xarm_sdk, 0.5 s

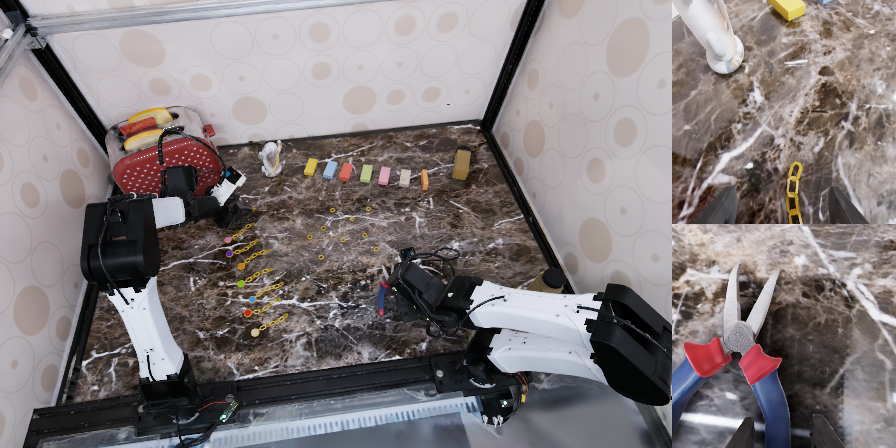R 175 -189 20, 51 7 -86, 16 -99 1, 34. L 481 205 38, 48 -61 -62, -81 -59 -4, 56. Camera -178 -2 859, 57 -4 -82, -11 -99 -2
right.set_servo_cartesian([174.7, -189.5, 20.3, 179.4, -31.0, 9.4])
right.set_gripper_position(314)
left.set_servo_cartesian([481.1, 205.1, 37.6, -175.9, -51.3, -57.0])
left.set_gripper_position(513)

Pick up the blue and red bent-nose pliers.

right.set_servo_cartesian([171.9, -188.8, 16.4, 179.9, -30.5, 9.7])
right.set_gripper_position(312)
left.set_servo_cartesian([481.0, 205.0, 37.6, -176.0, -51.3, -57.0])
left.set_gripper_position(507)
